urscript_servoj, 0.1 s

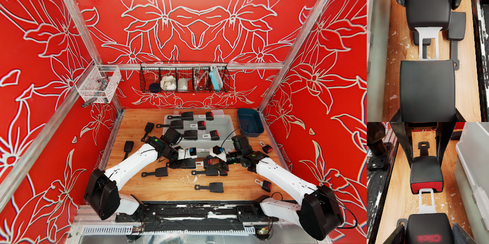R joints 25 68 40 -21 -51 -41, 204 -66 173, 5 88 -47, 100 -6 -1, 49. L joints -36 81 64 -51 27 49, 205 60 159, -1 -56 -83, -100 0 1, 48. Camera -129 66 887, 65 0 -76, 0 -100 0
servoj([0.4369, 1.1898, 0.7045, -0.3735, -0.8971, -0.7226]) # right
rq_move(126) # right
servoj([-0.6308, 1.4111, 1.1107, -0.8969, 0.4767, 0.8529]) # left
rq_move(130) # left

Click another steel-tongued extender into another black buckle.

servoj([0.4471, 1.2028, 0.7016, -0.3467, -0.8886, -0.7056]) # right
rq_move(238) # right
servoj([-0.6308, 1.4111, 1.1109, -0.8969, 0.4778, 0.8529]) # left
rq_move(244) # left
